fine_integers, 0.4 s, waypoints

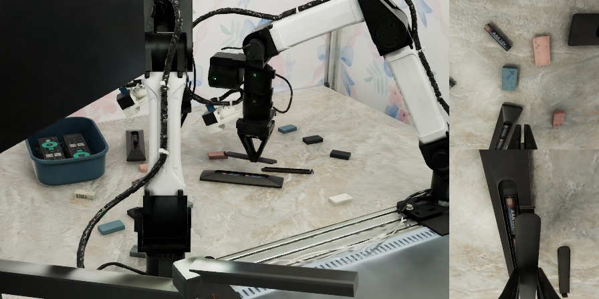R 275 -24 61, 0 1 -100, 72 -69 0, 16. L 372 120 109, 7 -4 -100, 93 -36 8, 0. Camera -829 658 639, 80 -44 -40, -48 -88 1
27550,-2406,6102,-28862,-12246,-84,1649,37205,12016,10917,25326,17306,597,0

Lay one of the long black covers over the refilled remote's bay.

27661,-374,5542,-28512,-13321,257,1043,37205,12016,10917,25331,17305,609,0
